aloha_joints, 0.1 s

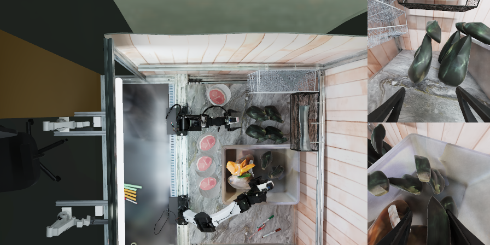R joints 23 113 97 -26 -7 -3, 503 -75 180, 62 39 -68, 49 -87 -5, 60. L joints 0 91 13 66 -3 -3, 372 310 105, 98 4 -20, 5 -100 4, 95. Camera 44 358 2020, -1 -3 -100, 100 -2 -1
[-0.005, 1.583, 0.230, 1.153, -0.050, -0.059, 1.00, 0.398, 1.981, 1.688, -0.457, -0.114, -0.058, 0.63]

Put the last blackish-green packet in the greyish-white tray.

[-0.005, 1.583, 0.230, 1.153, -0.050, -0.059, 1.00, 0.390, 1.967, 1.684, -0.445, -0.036, -0.067, 0.63]
